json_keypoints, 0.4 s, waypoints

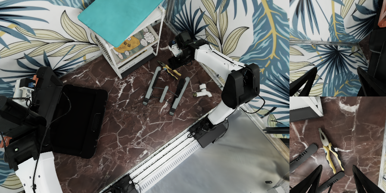R 393 -364 84, 25 -3 -97, -11 -99 0, 74. L 506 361 364, 80 52 -32, -17 -31 -94, 93. Camera 177 24 814, 20 -16 -97, -56 -83 2
{"right": {"points": [363.7, -360.7, 200.4, 398.4, -317.3, 84.0, 388.2, -411.1, 84.2]}, "left": {"points": [410.6, 299.4, 401.5, 496.4, 343.9, 310.6, 516.0, 378.6, 416.4]}}

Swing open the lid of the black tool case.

{"right": {"points": [363.6, -360.7, 200.3, 398.4, -317.7, 84.0, 388.2, -410.7, 84.2]}, "left": {"points": [403.0, 295.4, 403.0, 486.1, 341.2, 310.1, 508.4, 375.0, 416.1]}}
